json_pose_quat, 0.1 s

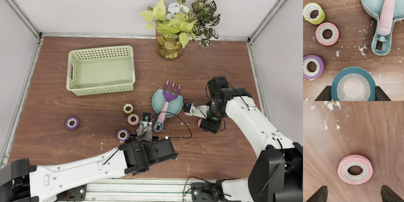R 275 -280 49, -2 -2 -100, 94 -34 -2, 66. L 190 -17 94, 48 -1 -88, -8 -100 -4, 53. Camera 67 -39 777, 38 0 -93, 2 -100 1
{"right": {"position": [0.275, -0.280, 0.049], "rotation": [0.000, -0.817, -0.577, 0.015], "gripper": 0.066}, "left": {"position": [0.190, -0.017, 0.094], "rotation": [0.008, -0.967, 0.044, -0.249], "gripper": 0.053}}

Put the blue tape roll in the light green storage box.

{"right": {"position": [0.267, -0.265, 0.079], "rotation": [0.011, -0.830, -0.557, -0.013], "gripper": 0.065}, "left": {"position": [0.222, 0.008, 0.111], "rotation": [0.011, -0.968, 0.005, -0.250], "gripper": 0.013}}
